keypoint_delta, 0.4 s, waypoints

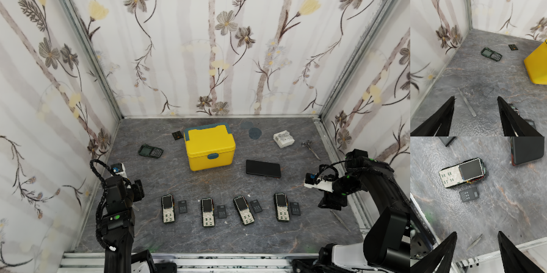R 434 792 337, -23 97 8, 36 1 93, 68. L -303 741 372, -22 59 78, 96 0 28, 70. Camera 904, -1 78 63, 100 2 0

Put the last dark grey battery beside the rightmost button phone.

R500498500500500495504500503 L500500500505500501496501498
